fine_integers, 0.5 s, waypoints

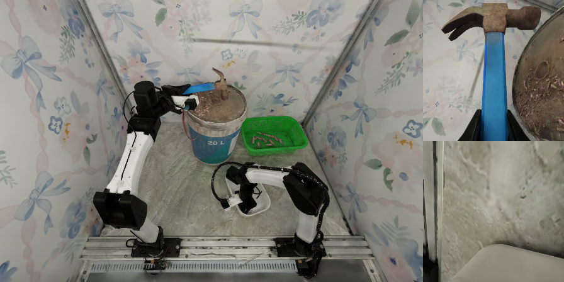R 147 -82 22, -42 0 -91, 88 27 -40, 14. L 461 163 479, 74 -67 -2, -20 -19 -96, 25. Camera -119 78 884, 63 -1 -78, 0 -100 1
14673,-8219,2175,-16751,-22109,3614,1373,46070,16269,47868,-10647,17019,-18880,2462

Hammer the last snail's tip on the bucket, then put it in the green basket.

15074,-8020,6375,-16730,-22241,3467,0,46084,16273,47843,-10602,17050,-18914,0
